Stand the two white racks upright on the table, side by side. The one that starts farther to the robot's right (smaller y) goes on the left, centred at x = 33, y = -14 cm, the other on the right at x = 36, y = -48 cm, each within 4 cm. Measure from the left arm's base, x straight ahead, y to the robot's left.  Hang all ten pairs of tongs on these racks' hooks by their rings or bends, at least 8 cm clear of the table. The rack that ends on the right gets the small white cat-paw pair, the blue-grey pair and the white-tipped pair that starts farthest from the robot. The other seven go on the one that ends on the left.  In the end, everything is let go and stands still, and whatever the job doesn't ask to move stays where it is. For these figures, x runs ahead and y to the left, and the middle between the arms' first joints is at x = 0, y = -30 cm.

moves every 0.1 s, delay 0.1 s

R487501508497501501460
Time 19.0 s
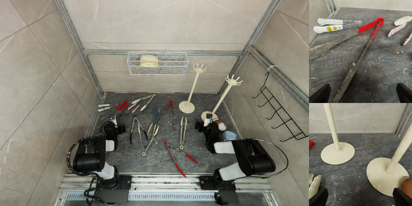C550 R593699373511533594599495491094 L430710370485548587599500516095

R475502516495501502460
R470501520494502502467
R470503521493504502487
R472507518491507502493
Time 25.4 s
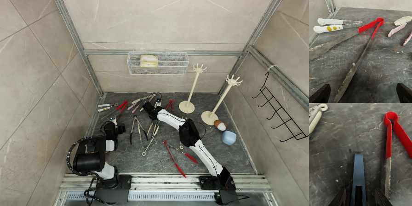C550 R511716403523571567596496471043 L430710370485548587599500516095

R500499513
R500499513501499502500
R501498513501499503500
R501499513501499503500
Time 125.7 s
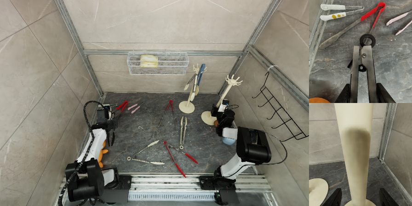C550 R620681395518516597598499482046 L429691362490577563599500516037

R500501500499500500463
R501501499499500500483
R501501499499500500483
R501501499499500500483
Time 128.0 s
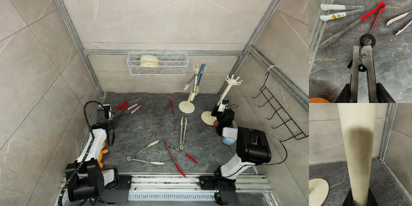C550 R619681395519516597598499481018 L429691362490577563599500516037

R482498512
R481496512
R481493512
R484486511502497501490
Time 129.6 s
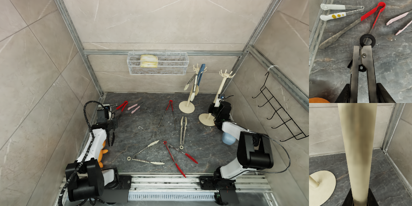C550 R613679397519535592598498481018 L429691362490577563599500516037

R499441511521499498490
R501443511521500498490
R502449509520500498490
R502459508517500499490
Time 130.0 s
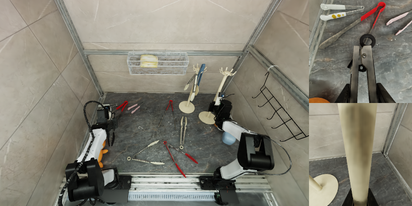C550 R612673398518531593598498482018 L429691362490577563599500516037

R502469506514500499490
R501476506512500499490
R501479505510500499490
R501482504509500499490
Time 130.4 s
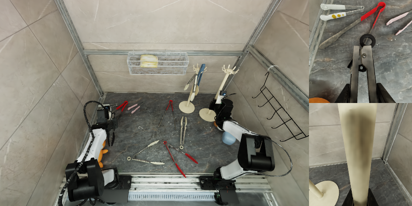C550 R612669399518525595598499482018 L429691362490577563599500516037

R501485503508500499490
R501489503506500500490
R500493502504500500490
R500498501
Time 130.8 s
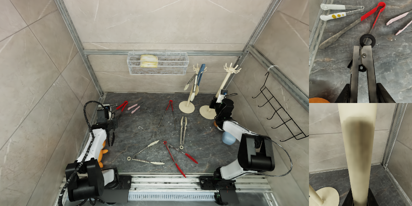C550 R612664400518518597598499482018 L429691362490577563599500516037

hold
R500502500
R500502500
R488499494500498500490
R475496488500497500490
R464493481500495500490
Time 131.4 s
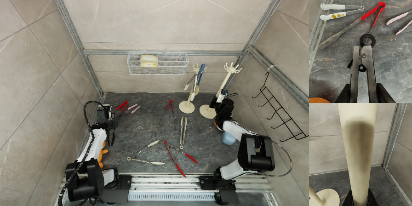C550 R611664400517517597598499482018 L429691362490577563599500516037

R457492475499494500490
R464495476498495500490
R469501476496497500490
R471508477495498499490
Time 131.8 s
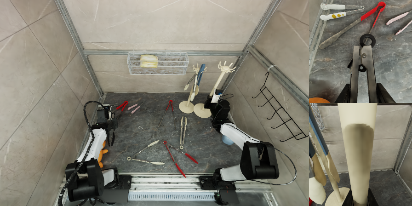C550 R596656395507512599600501493018 L429691362490577563599500516037

R472513477493499499490
R468514479493498499490
R466512480493498499490
R469510482494498499490
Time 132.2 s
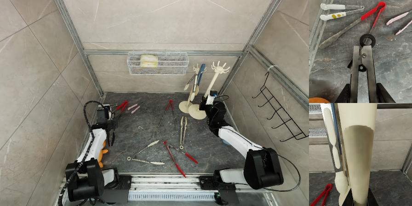C550 R584654390501512599600500499018 L429691362490577563599500516037

R468509483494498499490
R468509484494498498490
R470508486495498498490
R469506488495498498490
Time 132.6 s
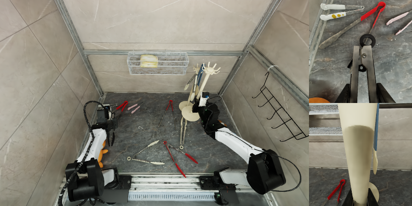C550 R570654386493514599600500507018 L429691362490577563599500516037

R468502489497498498490
R469499491498499498490
R466497493498499499490
R465498495498499499490
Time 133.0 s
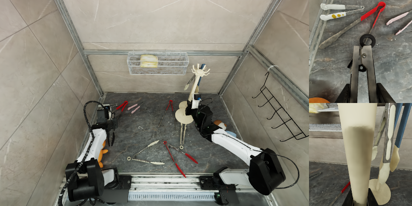C550 R557654381485515598599500515018 L429691362490577563599500516037

R466502497497499498490
R465507496496498497490
R465510496496498496490
R466510496496499496490
